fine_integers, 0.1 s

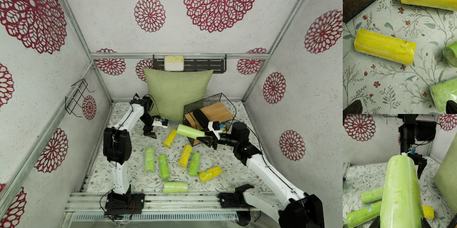R 251 -88 275, 30 94 -17, 95 -31 1, 39. L 359 146 142, -10 -41 -91, -97 23 1, 92. Camera -115 61 898, 63 -1 -78, -1 -100 0
25121,-8772,27518,-15783,-11556,-13363,3873,35947,14573,14242,17162,-21734,3748,9195

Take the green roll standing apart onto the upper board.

26957,-11447,30320,-16429,-10577,-13910,0,35925,14480,14231,17110,-21676,3760,9320
